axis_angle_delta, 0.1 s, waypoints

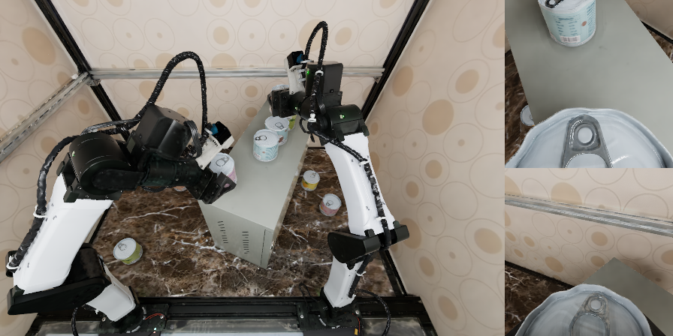R 485 -155 482, 89 34 -29, 35 -94 -1, 74. L 240 11 419, 46 -53 -71, -76 -65 0, 74. Camera -57 -59 799, 64 -1 -77, -2 -100 0

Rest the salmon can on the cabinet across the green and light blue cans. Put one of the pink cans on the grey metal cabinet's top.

right position: 0.0 0.0 -0.4; rotation: -0.29 0.96 0.04 0.8; gripper: 5.8
left position: 0.0 0.0 0.0; rotation: 0.21 0.91 -0.36 0.1; gripper: 5.8
